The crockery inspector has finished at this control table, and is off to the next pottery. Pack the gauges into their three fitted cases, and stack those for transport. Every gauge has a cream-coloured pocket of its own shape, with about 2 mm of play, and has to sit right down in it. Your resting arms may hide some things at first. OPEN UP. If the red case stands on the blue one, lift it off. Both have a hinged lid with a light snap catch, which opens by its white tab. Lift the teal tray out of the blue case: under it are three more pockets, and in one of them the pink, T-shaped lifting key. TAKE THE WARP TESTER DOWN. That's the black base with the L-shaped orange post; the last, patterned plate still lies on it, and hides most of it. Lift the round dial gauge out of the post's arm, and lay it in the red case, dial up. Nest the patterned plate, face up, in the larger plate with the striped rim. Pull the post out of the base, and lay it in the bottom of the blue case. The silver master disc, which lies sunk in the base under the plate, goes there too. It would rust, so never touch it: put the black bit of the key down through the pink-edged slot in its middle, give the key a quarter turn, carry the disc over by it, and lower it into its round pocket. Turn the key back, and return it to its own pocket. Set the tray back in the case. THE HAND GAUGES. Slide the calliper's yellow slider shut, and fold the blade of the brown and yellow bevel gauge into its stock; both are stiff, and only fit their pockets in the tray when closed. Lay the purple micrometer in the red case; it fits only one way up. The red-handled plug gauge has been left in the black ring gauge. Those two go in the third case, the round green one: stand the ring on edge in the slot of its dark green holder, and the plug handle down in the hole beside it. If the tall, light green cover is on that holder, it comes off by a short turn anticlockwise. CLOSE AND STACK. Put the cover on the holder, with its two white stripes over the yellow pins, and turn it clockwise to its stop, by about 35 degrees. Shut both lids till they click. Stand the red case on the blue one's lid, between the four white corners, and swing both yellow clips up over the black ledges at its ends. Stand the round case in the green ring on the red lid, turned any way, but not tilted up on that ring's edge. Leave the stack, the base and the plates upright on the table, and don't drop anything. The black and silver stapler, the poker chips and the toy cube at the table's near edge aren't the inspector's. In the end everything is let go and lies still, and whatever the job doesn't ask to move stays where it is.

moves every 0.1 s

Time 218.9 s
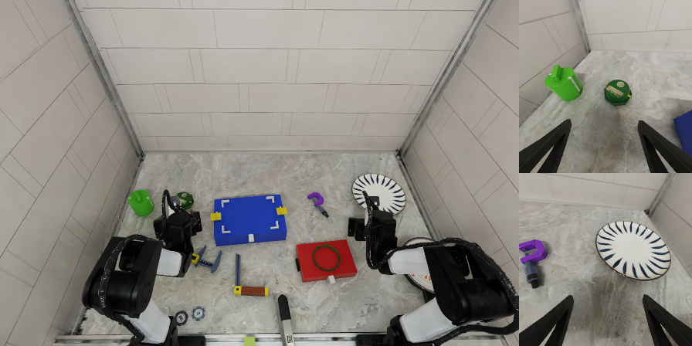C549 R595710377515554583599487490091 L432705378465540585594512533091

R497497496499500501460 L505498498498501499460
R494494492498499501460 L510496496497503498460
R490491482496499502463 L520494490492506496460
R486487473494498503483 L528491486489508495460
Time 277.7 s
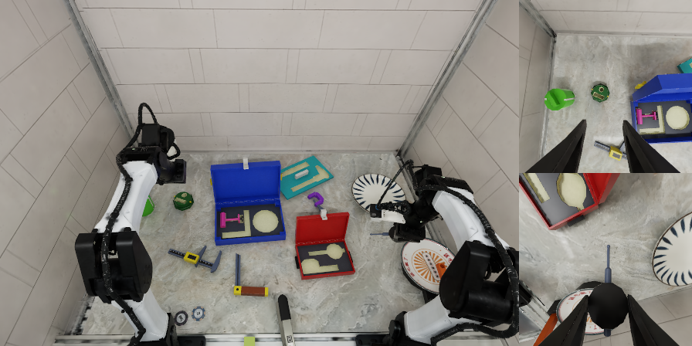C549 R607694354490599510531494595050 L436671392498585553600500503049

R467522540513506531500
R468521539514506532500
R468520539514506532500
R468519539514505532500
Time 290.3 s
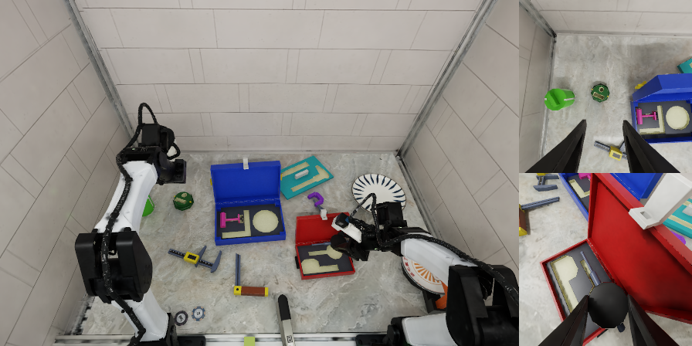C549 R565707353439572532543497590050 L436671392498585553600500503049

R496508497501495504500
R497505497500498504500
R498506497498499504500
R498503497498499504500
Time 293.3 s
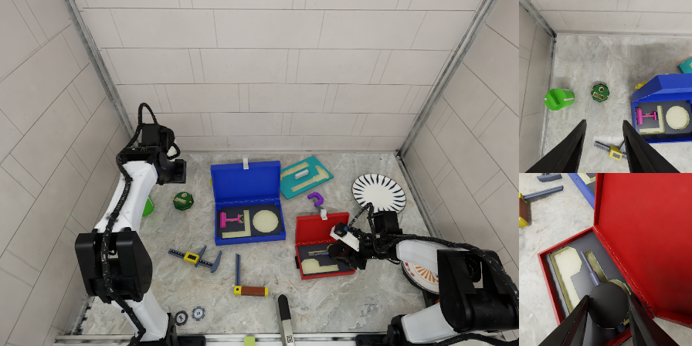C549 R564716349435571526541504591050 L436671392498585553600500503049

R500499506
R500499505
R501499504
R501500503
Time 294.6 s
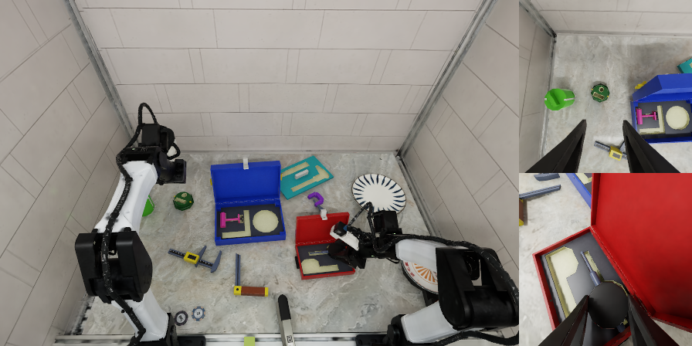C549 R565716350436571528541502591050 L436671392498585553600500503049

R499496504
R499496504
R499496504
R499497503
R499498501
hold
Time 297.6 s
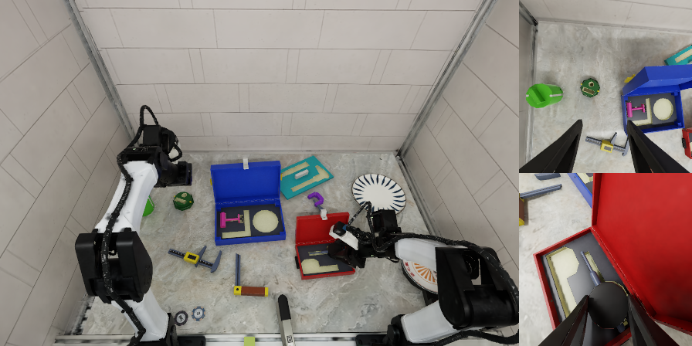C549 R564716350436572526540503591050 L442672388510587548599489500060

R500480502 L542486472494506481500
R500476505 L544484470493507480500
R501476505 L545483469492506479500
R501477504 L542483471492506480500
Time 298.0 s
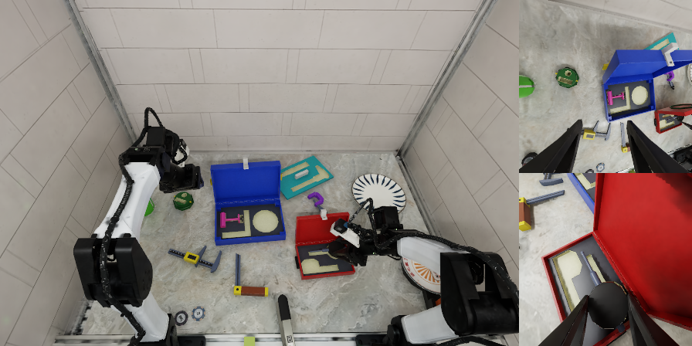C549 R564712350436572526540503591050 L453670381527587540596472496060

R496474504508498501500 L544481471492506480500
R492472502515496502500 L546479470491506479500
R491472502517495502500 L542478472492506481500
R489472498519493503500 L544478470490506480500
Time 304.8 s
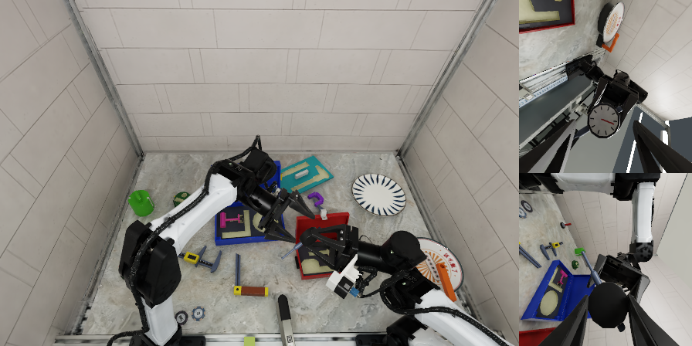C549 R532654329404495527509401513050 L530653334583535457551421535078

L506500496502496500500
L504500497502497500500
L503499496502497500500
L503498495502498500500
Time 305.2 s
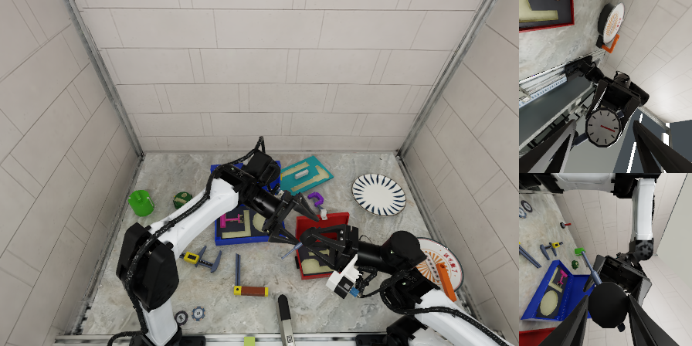C549 R532654329404495527509401513050 L532654333584536459551421535078

L502500493
L500499495
L499498497
L498497499
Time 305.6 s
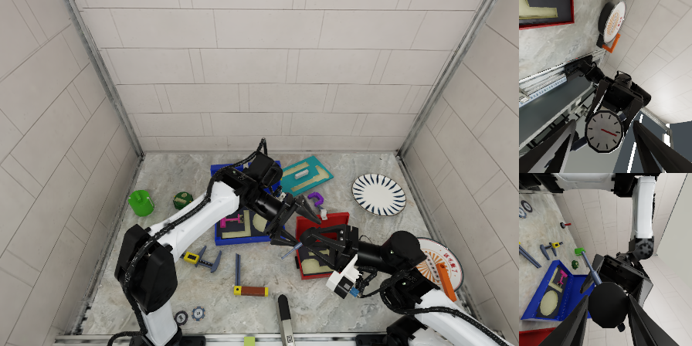C549 R532654329404495527509401513050 L533655332583536459551422535078

L497497499
L497498498
L497498498
L497497499
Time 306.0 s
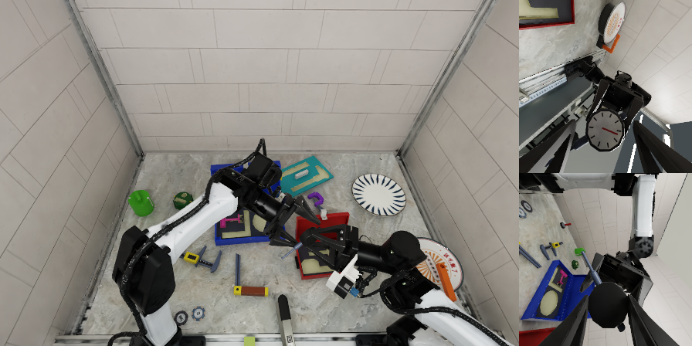C549 R532654329404495527509401513050 L533654331584537460551421535078

L499497500
hold
hold
L500502500
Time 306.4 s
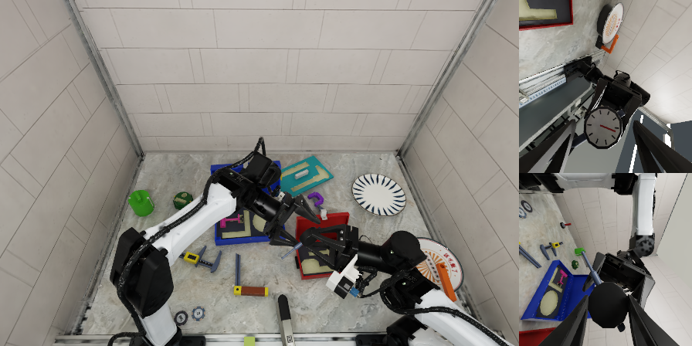C549 R532654329404495527509401513050 L533654331584537460551421535078

hold
hold
L500500500500500500465
L500500500500500500465
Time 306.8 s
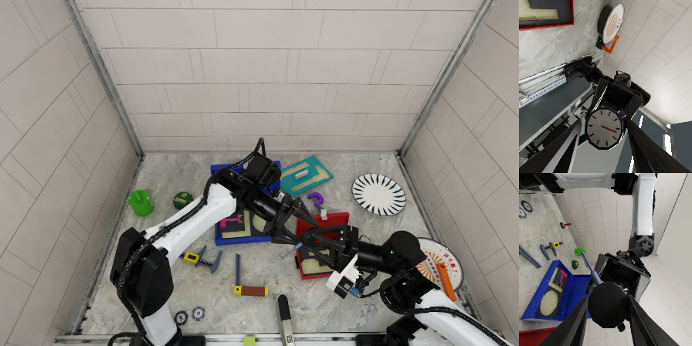C549 R532654329404495527509401513050 L533654331584537460551421535056

L500500500500500500480
L500499500500500500494
L500499500500500500494
L500499500500500500494
L500499500500500500504
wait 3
R500501500499500500514
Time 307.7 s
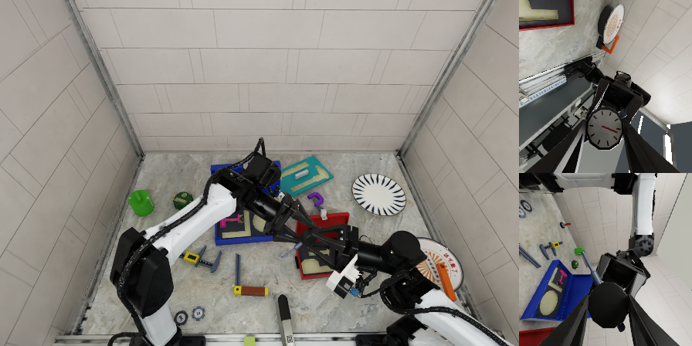C549 R532654329404495527509401513050 L533654331584537461551421535050

R500501500499500500512
R500501500499500500508
hold
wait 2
R509503495499498499500
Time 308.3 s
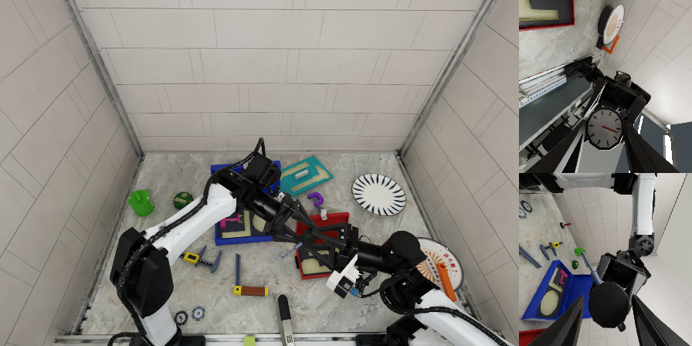C549 R532654329404495527509401514062 L533654331584537461551421535050

R516505491498497499500
R516505489498496498500
R514504489497496498500
R512506492497497498500
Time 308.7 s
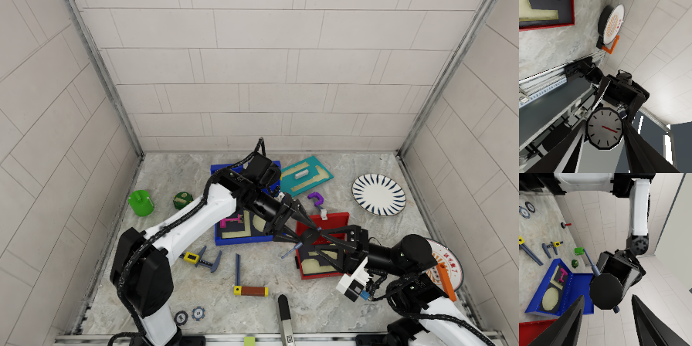C549 R538653327404494527509401512062 L533654331584537461551421535050

R512506494497498499500
R511505494497499499500
R509504494497498499500
R508504495497499499500
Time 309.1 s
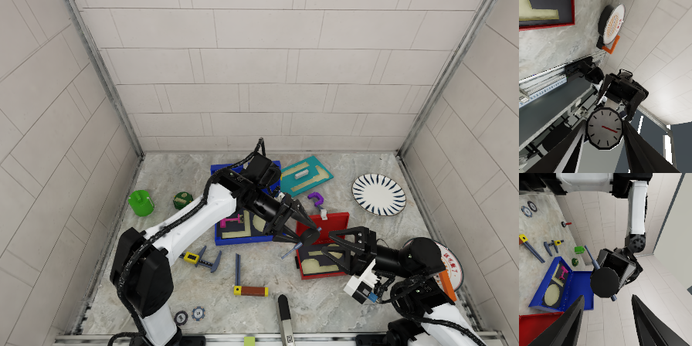C549 R542653326404494528510401511062 L533654331584537460551422535050

R508505496497499499500
R508506497497499499500
R506506498497499499500
R503505497497499499500
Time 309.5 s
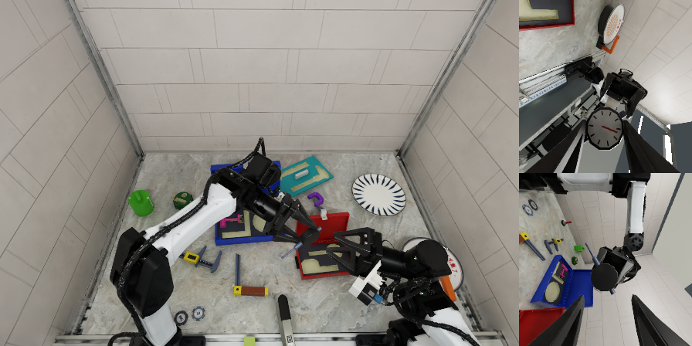C549 R544653325404494528510401510062 L533654331584537461551421535050

R501503497497499499500
R500503498
R500504499497499499500
R500504500
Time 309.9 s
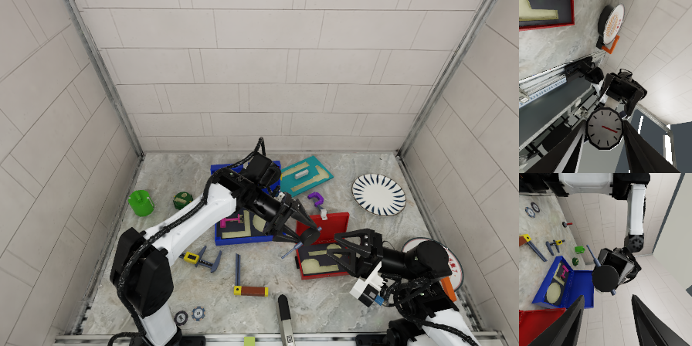C549 R544653325404494527509401511062 L533654331584537461551421535050

R500502500
hold
hold
hold
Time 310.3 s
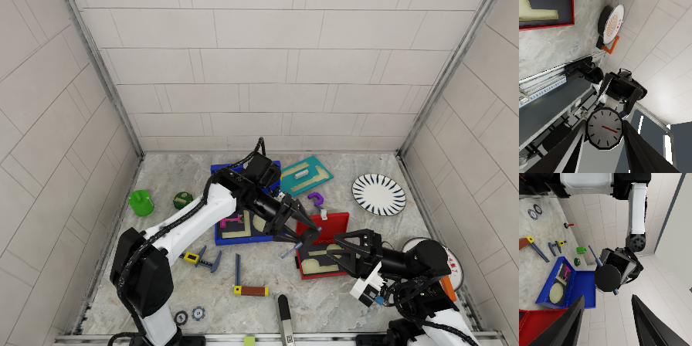C549 R544654325404495527509401513062 L533654331584537461551421535050

hold
hold
hold
R507504502494505501500 L504510505508500504500
R513509503487510501500 L508520510515500508500
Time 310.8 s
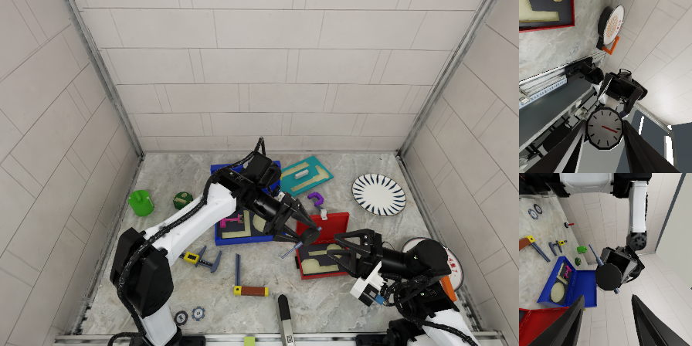C549 R545655325404496529509402515062 L533654332584539462552421533050

R521511502481514501500 L513530514521500512500
R524514502477517502500 L517540517523499515500
R527516504475519503500 L518547520524499517500
R528515504474520504500 L519548522526498518500
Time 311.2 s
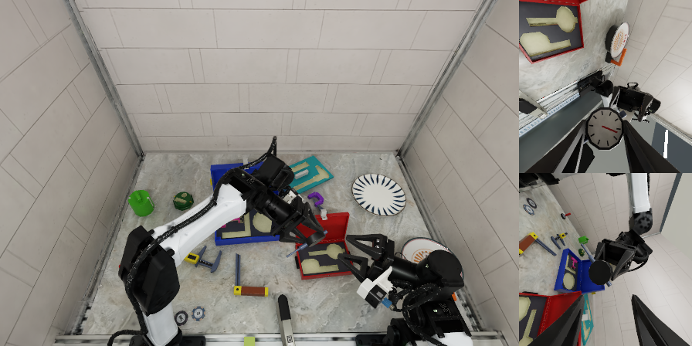C549 R552656325410499543514404526062 L537660333579553469560422518050

R530511502475520505500 L520544525528498517500
R530508500477520506500 L520542526529498516500
R529509499477519507500 L521540528529498515500
R526510496477518509500 L521540530530498515500
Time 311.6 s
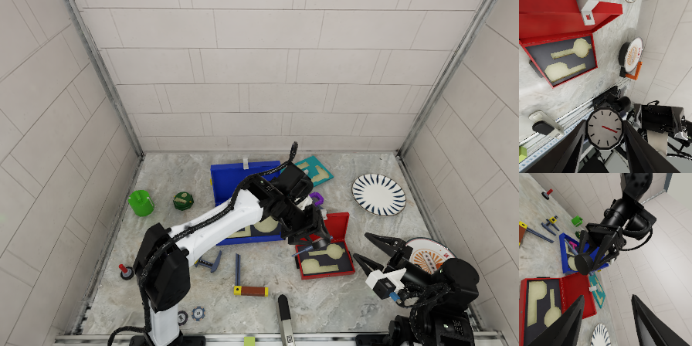C549 R565659327426506567529413540062 L544672337568572486573431497050

R524509494479516510500 L521539530530498515500
R522508492480515510500 L521538530531498515500
R520508492482514511500 L521537530531498515500
R516508492484513511500 L522535531532498515500
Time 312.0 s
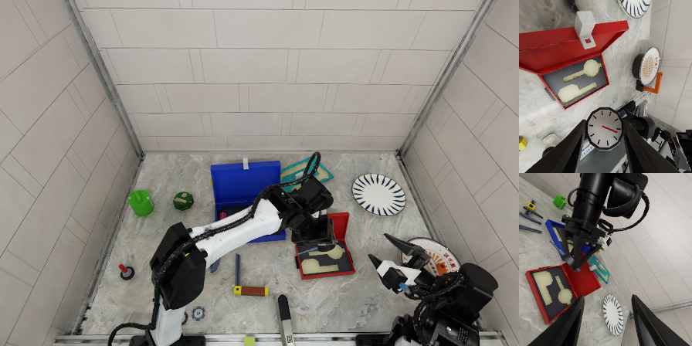C549 R576660328444514582547424545062 L550682340556583504582446481050

R515510493485512512500 L522535532532498515500
R515509493486512511500 L521533532532498514500
R516507495487513512500 L521532531532498514500
R514507495488513512500 L521531531532497514500
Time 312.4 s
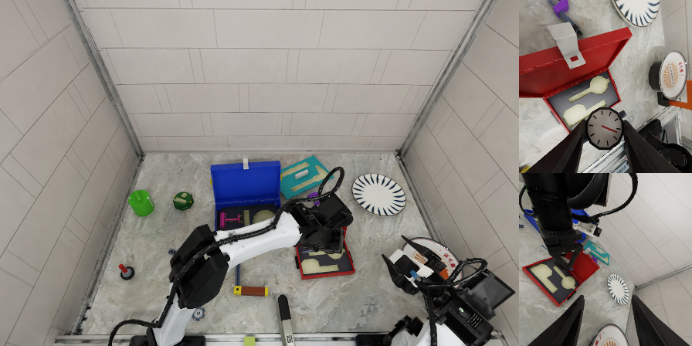C549 R586662328462523590565437544062 L556692344544586525588464468050

R513506495490514512500 L521530531532497514500
R516503496490516512500 L521530530532497514500
R520503498490518512500 L520530529532497515500
R523504500489519513500 L520530529532497515500
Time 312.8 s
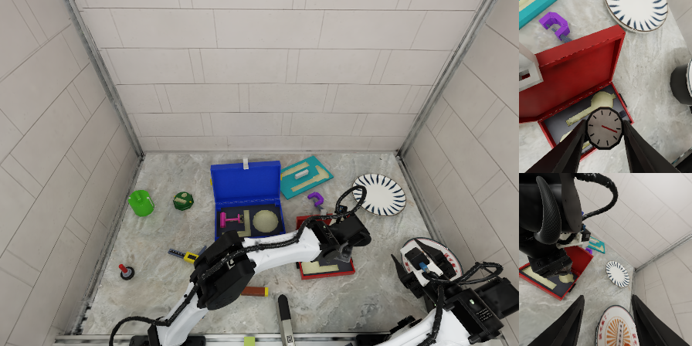C549 R593663327477529593578449535062 L563702348533583546591486460050

R525505500489520514500 L515528522524498510500
R529504501490522514500 L510525515515498505500
R532503501491524513500 L503520512509498503500
R534502501491525513500 L499521510506498502500
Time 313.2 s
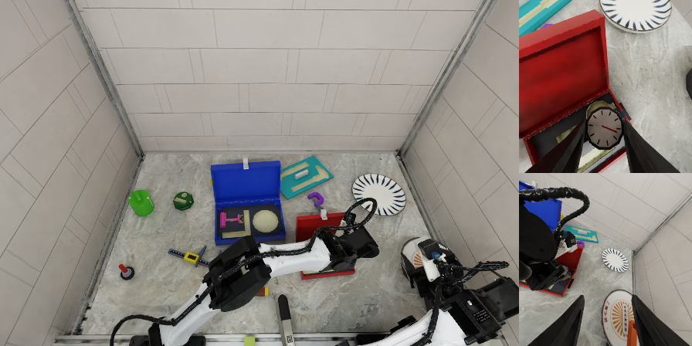C549 R601665327493536593590463522062 L567708350530578554591494458050

R535502501492526513500 L497520509505498503500
R534502501493525513500 L495520508505498504500
R526501500495519509500 L493520507504498504500
R524500500496517507500 L493520507504498504500
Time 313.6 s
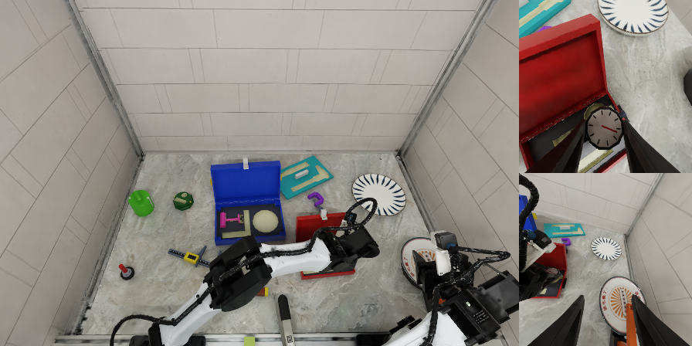C549 R609667327507544590597476504062 L568708351531578555591493458050

R522500500497516506500 L492520506504498505500
R520499501497514506500 L493519506504498505500
R519499501498513505500 L493517506503498504500
R515498501499509503500 L495511504502498503500
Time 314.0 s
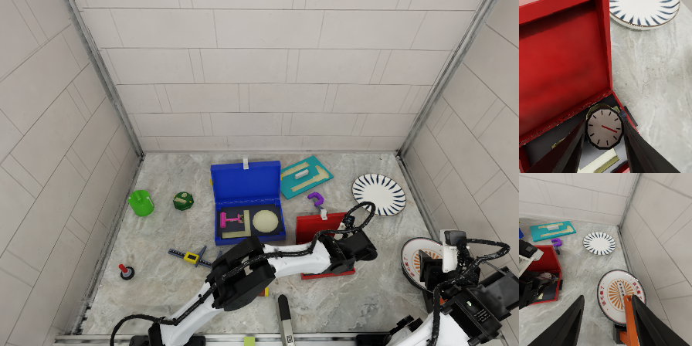C549 R613668327514548587598483493062 L567712351528577557591497459050

R514497502499508502500 L497503503
R513496503499507502500 L500497503
R513496504499507502500 L501497502
R514495503499507502500 L501497501
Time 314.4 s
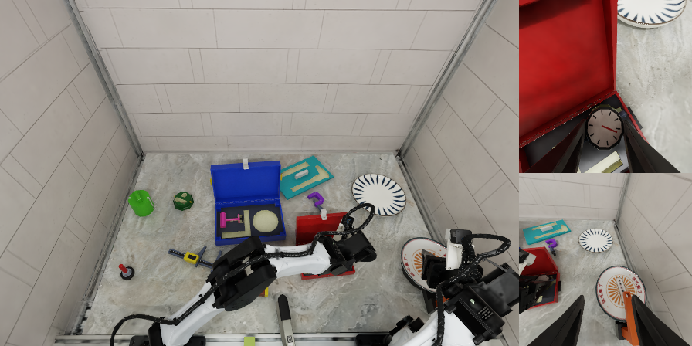C549 R616670327518552584598489486062 L566714352526577558592499460050

R512493503500506500500 L501498500
R509492503501504498500 L501498500
R506491503502502497500 L501498500
R505490503502501496500 L501498500
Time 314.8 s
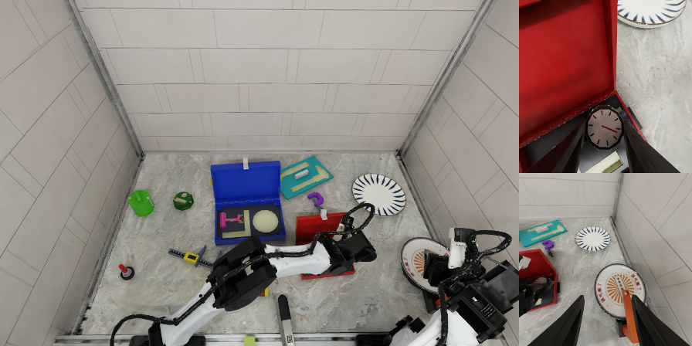C549 R618670327520554582598492482062 L566714352526577558592499460050

R504490503502500496500 L501498500
R504490503502500495500 L501498499
R503491503502500496500 L501498499
R502495502 L501498500
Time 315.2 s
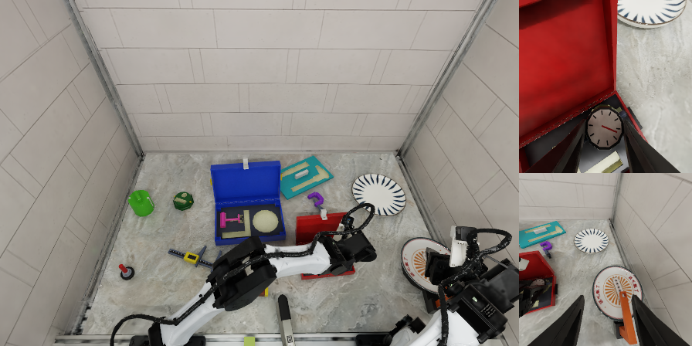C549 R619668328521552582598489481062 L566714352526577558592499460050

R501497501 L501498500
L501498500
L501498500
hold
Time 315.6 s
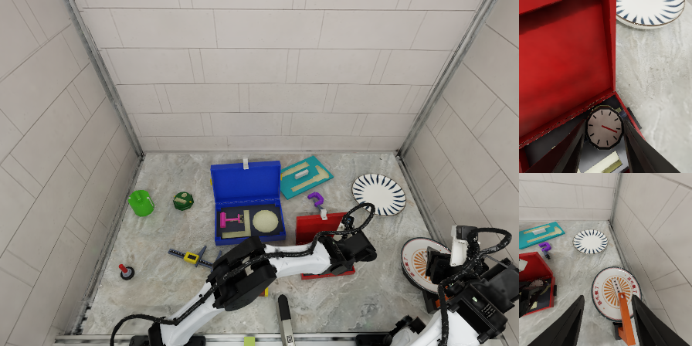C549 R619668328522552583597488481062 L566713352527577558592499460050

hold
hold
hold
hold
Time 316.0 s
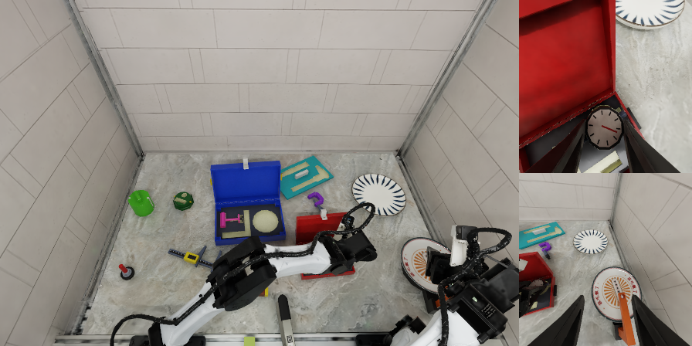C549 R619668328522551583597488481062 L566713352527577558592499460050

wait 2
L500503500
L500506500
L500509501
L500509501
L500509500
L500509499
L500509499
L500509499
L499509499
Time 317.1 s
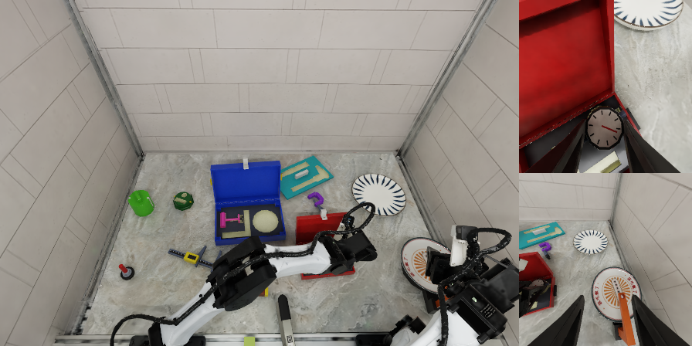C549 R619668328522551583597488481062 L566713352527576558591498460050

L499509499
L498509499
L498508499
L498505499
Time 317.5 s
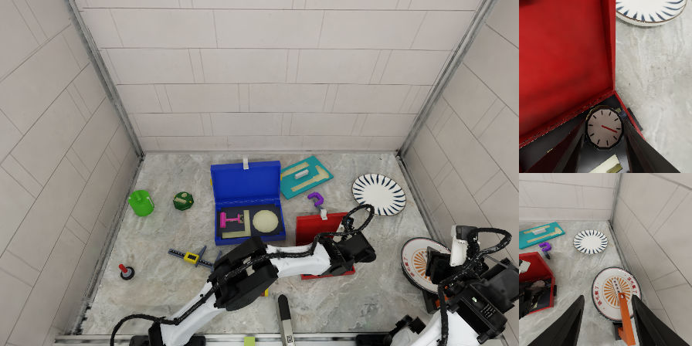C549 R619668328522551583597488481062 L566715352527577558591498460050

hold
hold
L500498500
L500498500
hold
hold
hold
hold
L500498500
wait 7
L499499501501500500500
L498499503
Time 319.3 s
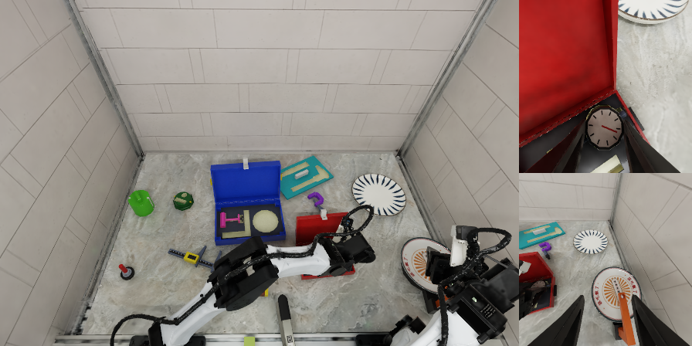C549 R619668328522551583597488481062 L566716352527577558591499459050

L498499503
L499497503
L499497503
L499497502
L499497502
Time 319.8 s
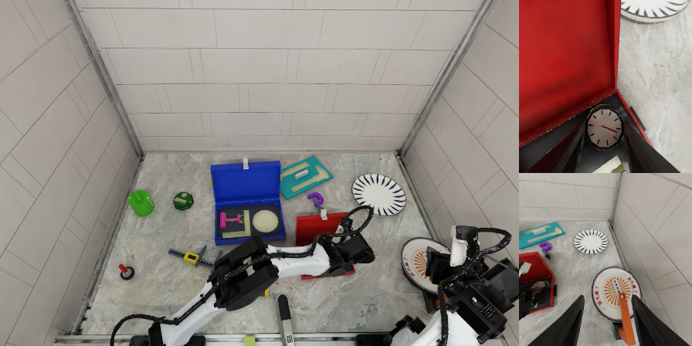C549 R619668328522551583597488481062 L566716352527577558591499460050

L499497502
L499496502
L500496502
L500496501
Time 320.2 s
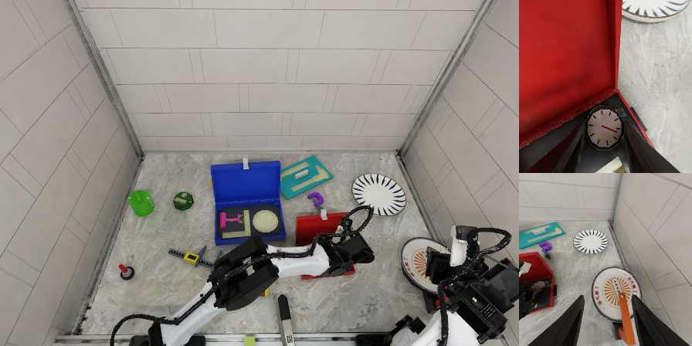C549 R619668328522551583597488481062 L566717352527577558591499459050

L500496501
L500496501
L500496501
L500496501
L500496501
L500496501
L500496501
L500497501
L500498501
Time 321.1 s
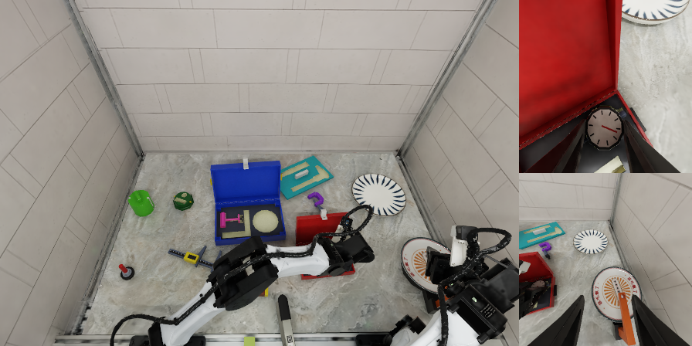C549 R619668328522551583597488481062 L566716352527577558591499459050

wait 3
L500503500
L500506500
L500506500500499500500
L500506500
L500506500
L500506500
L500506500
L500506500
L500506500
L500506499
L500506499
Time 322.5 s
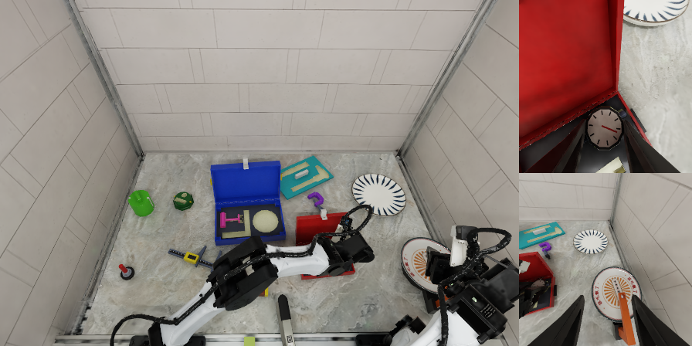C549 R619668328522551583597488481062 L566716353527576559592499460050

L500506499
L500505499
L500506499
L500506499
L500506499
L500506499
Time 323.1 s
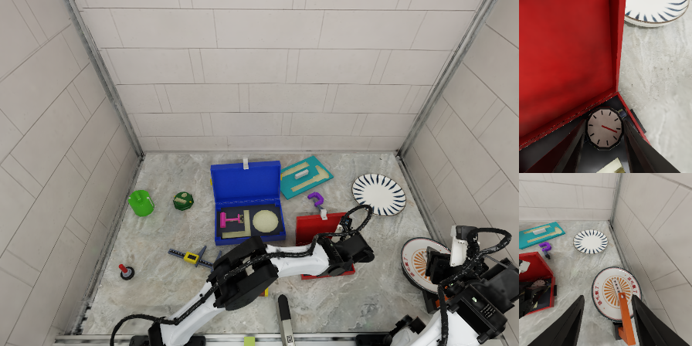C549 R619668328522551583597488481062 L566716353527576559592498460050

L499505499
L500503499
hold
hold
hold
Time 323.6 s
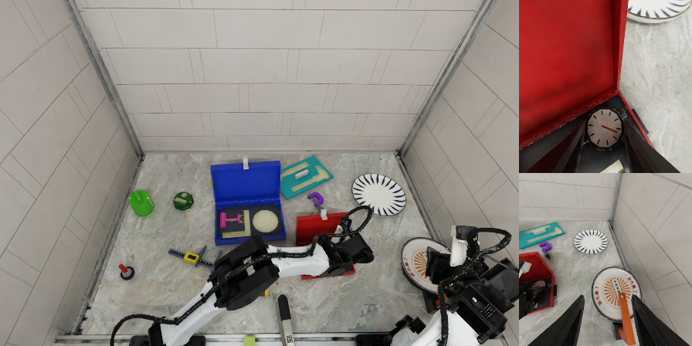C549 R619668328522551583597488481062 L565717353527576559592499460050

R501509496493503503477 L500500500500500500514
R501517493485506506477 L500500500500500500507
R500524491478508509487 L498492497
R502528490474510509500 L495485494500500501500
